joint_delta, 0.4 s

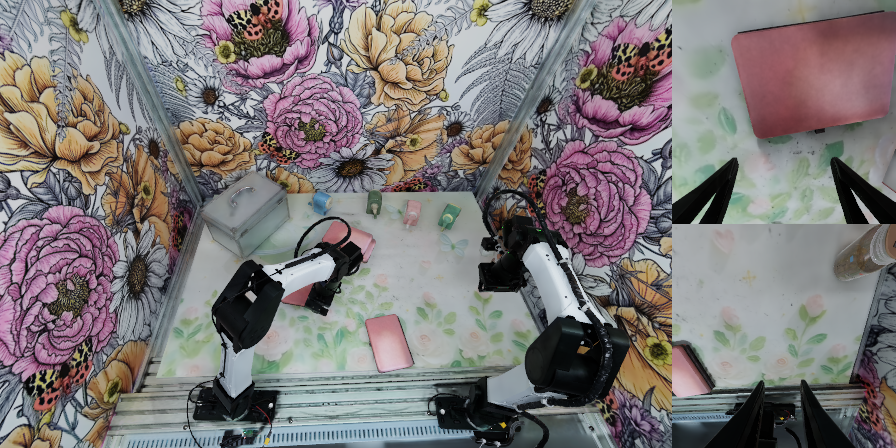R joints -10 88 78 -75 0 -13, 276 -356 153, 8 -1 -100, 3 -100 2, 35. L joints -41 110 79 -59 -13 -113, 288 107 47, 13 18 -97, 95 -30 7, 93. Camera -130 66 885, 64 0 -76, 3 -100 2

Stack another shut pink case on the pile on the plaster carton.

R404497495452503414496 L497504509496490497501
